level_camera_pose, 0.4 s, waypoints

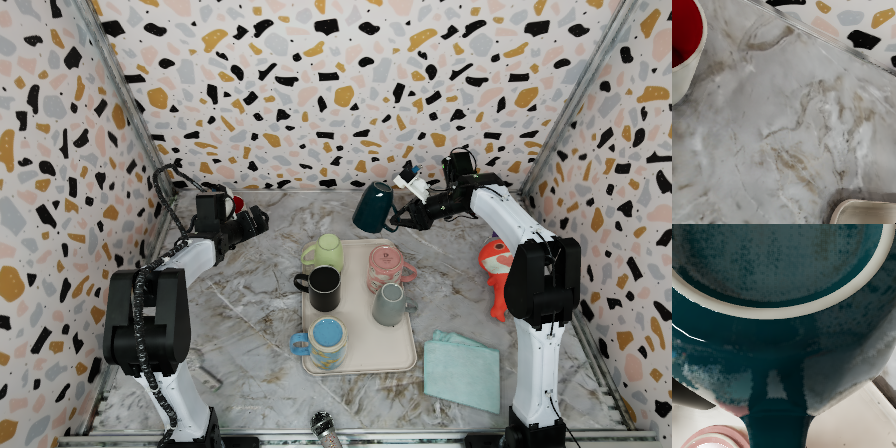R 156 704 604, -81 58 14, 42 39 82, 14. L -214 746 620, 25 61 75, 87 -48 11, 94. Camera 882, 1 77 64, 100 -1 0
R539676401419558514542539582014 L447687405525561575587452511094

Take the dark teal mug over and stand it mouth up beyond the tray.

R532666399410538521541556572000 L458678400536545581569428509095
